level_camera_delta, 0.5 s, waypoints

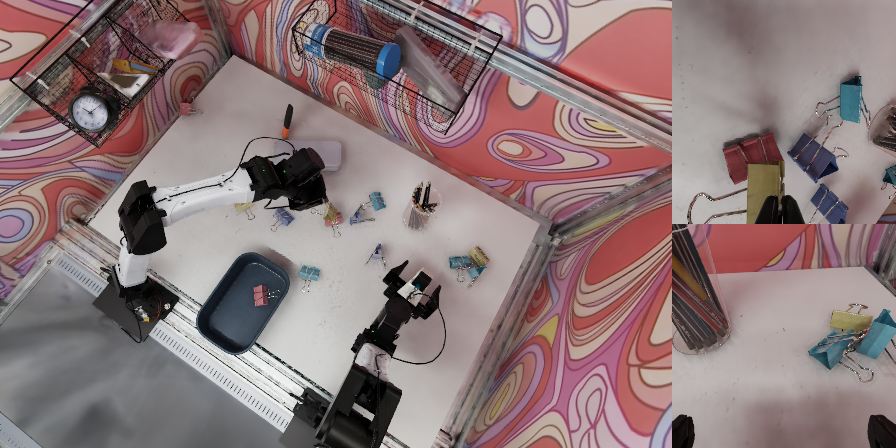R 214 965 164, 60 34 72, 77 -1 -64, 94. L -35 938 367, 50 86 10, 85 -51 15, 1. Camera 1037, 0 95 30, 100 0 0

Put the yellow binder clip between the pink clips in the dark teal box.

R500500500 L493489497502501500499
